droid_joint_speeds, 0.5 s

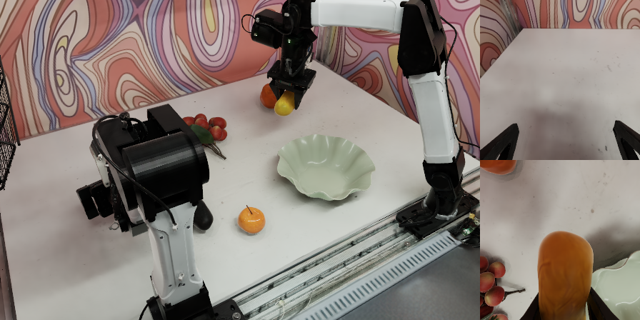R joints 27 116 108 -77 7 83, 375 -142 139, 13 -7 -99, -83 -55 -6, 42. L joints -1 88 19 44 -11 -3, 375 330 70, 89 18 -42, 19 -98 -3, 95. Camera -301 385 659, 66 -38 -64, -50 -87 1

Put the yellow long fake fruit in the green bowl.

[0.25, -0.48, -0.60, 0.13, 0.02, 0.08, 0.61, 0.00, 0.00, 0.00, 0.00, 0.00, 0.00, 0.00]
